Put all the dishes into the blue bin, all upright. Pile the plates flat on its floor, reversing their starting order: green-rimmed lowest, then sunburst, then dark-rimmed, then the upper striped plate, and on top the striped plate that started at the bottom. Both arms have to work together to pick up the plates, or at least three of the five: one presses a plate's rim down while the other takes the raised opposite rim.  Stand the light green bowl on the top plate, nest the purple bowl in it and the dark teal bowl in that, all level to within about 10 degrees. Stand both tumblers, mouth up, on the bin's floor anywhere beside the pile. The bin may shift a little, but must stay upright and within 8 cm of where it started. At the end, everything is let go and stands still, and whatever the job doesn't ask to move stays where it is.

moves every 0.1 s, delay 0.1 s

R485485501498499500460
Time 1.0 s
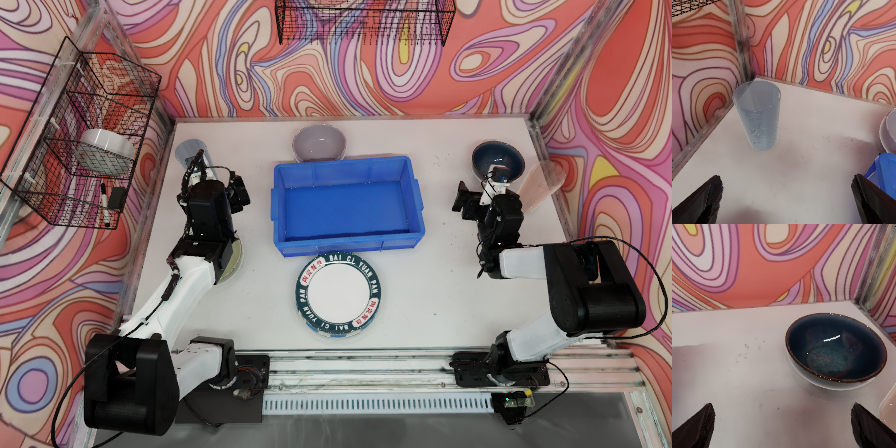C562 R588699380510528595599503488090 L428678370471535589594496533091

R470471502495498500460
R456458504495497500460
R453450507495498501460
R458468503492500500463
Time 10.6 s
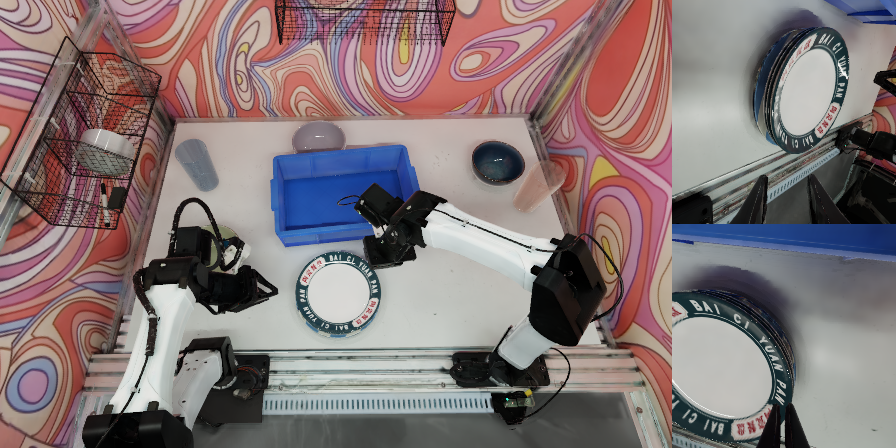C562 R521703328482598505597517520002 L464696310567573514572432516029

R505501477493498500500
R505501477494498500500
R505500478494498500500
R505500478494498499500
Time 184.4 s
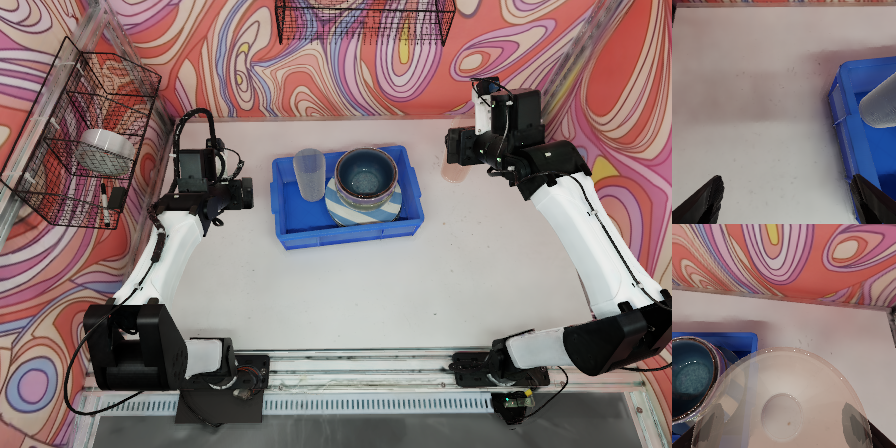C562 R563651376491563577599499512078 L436685370501574567600499499089

R457486493503492501490 L498486502504500501500
R456490494503492501490 L499492501
R456492494502492501490
R455492493502492501490
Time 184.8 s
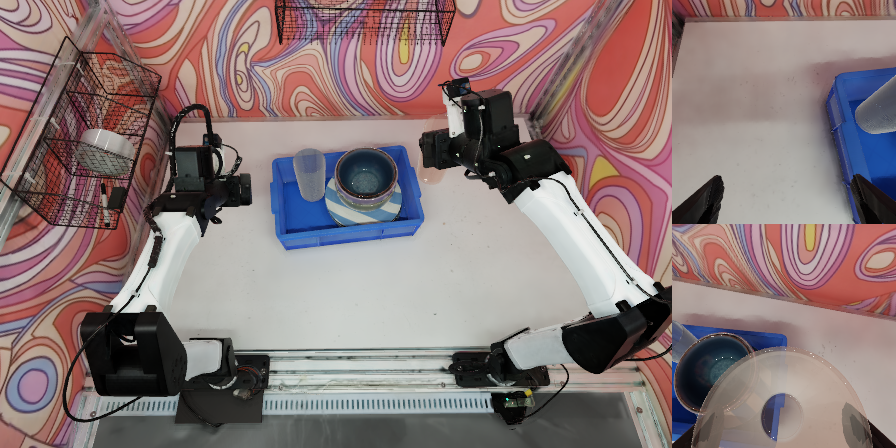C562 R549649374483562577597499522078 L436681371501572570600499499089

R455489494503492501490
R455489494503492501490
R456490493503492501490
R456491493503492501490
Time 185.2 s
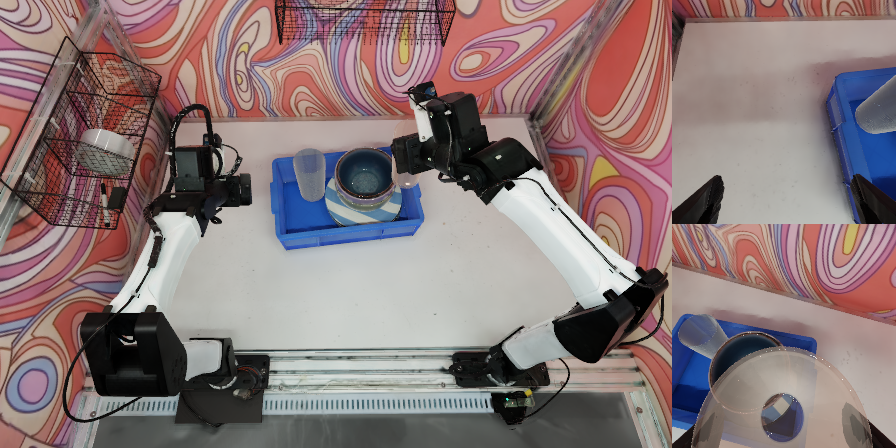C562 R535650372476562574595499532078 L436681371501572570600500499089

R455492493503492502490
R455492493503491502490
R454493494503491502490
R454493494504491503490
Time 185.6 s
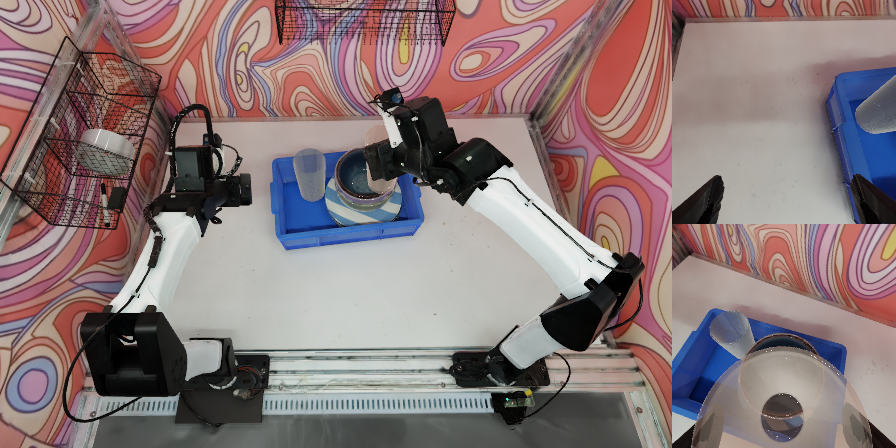C562 R521651370469563571591499541078 L436681371501572570600500499089

R453494494504491503490
R452495494504491503490
R452495495504491504490
R452496495505491505490
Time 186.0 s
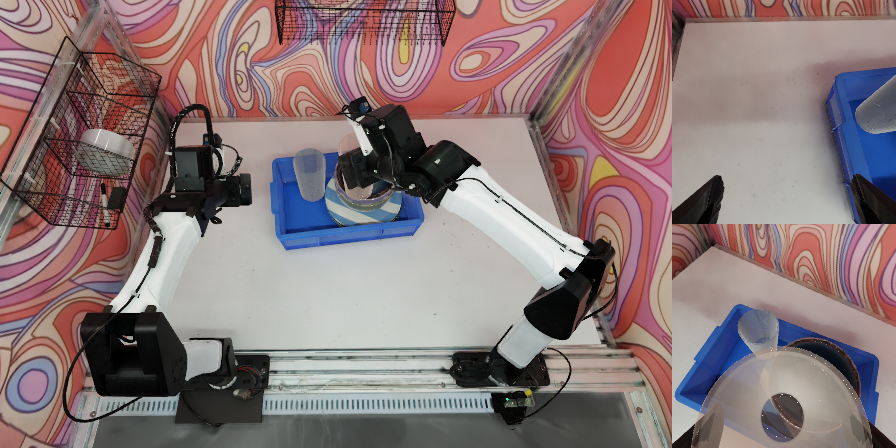C562 R508655368463565567587498550078 L436681371501572570600500499089

R453499495505491505490
R452501494505490505490
R452503495505490505490
R455502495505490505490
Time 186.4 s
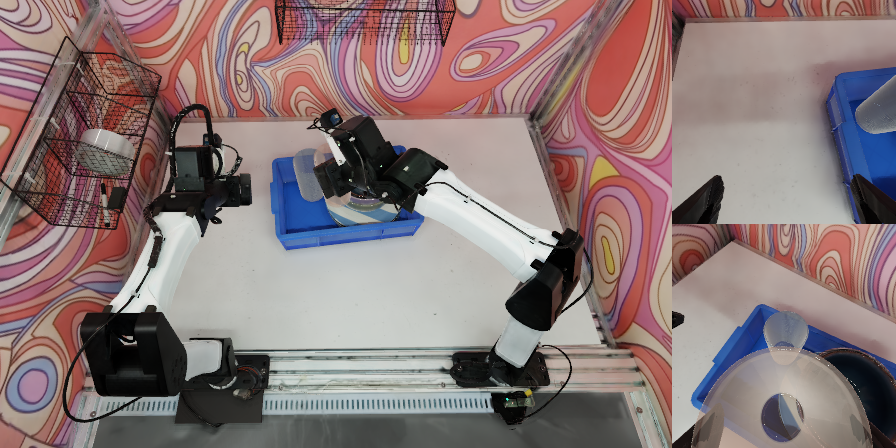C562 R495661367459565564583498556078 L436681371501572570600500499089

R464496496505492505490
R468493496505493506490
R471489496505493506490
R472489496505493506490
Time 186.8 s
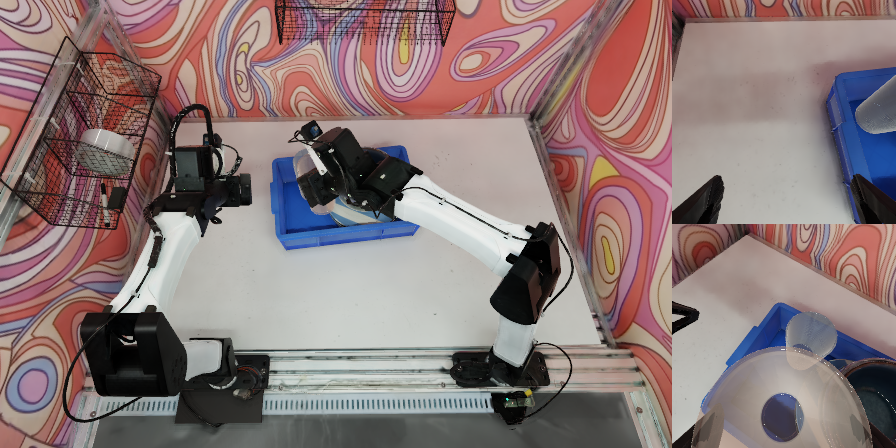C562 R487667366455565561580498560078 L436681371501572570600500499089

R473490495505493505490
R476491495505494504490
R478490495504494504490
R479488496504495505490
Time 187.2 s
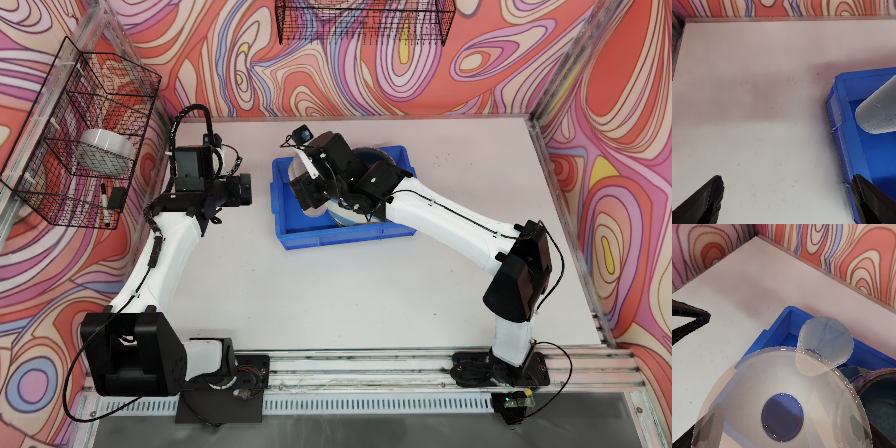C562 R483669366453565560578499563078 L436681371501572570600500499089

R480488496504495505490
R480488496505495505490
R480488495504495504490
R483487496504495504490
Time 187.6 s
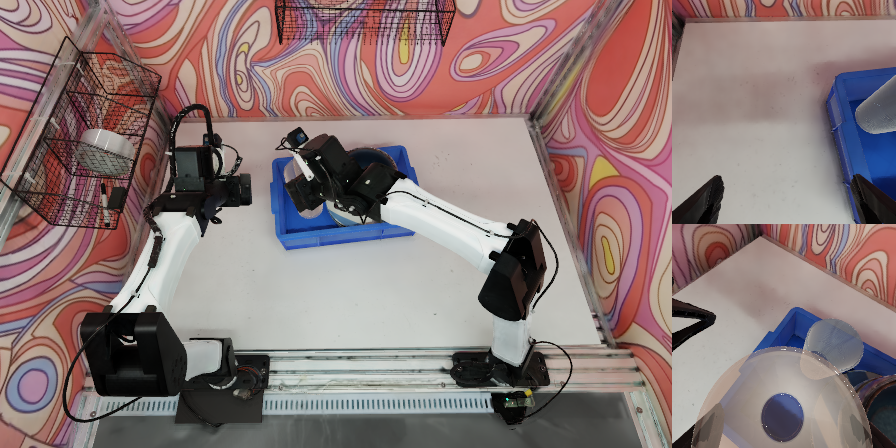C562 R480670366452564559577499564078 L436681371501572570600500499089

R485486496504495504490
R488486496504496504490
R489485496504496504490
R489485496504496504490
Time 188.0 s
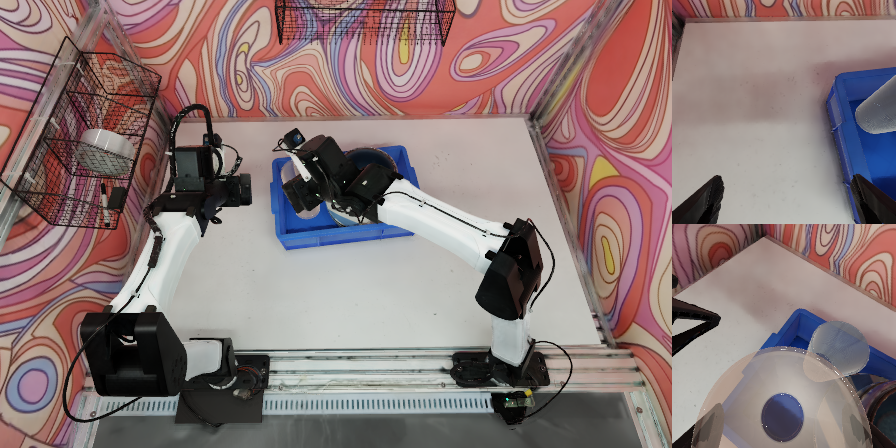C562 R479671365451564559576499565078 L436681371501572570600500499089

R489486496504496504490
R490487496503497503490
R493489497503498503490
R497491499
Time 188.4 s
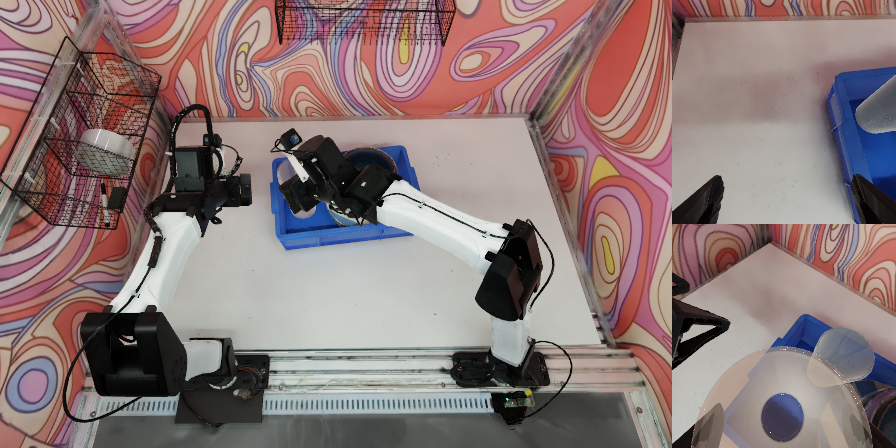C562 R477669365448562559575499567078 L436682371501572570600500499089

R500496501
R502498501
R502499500
R502499500
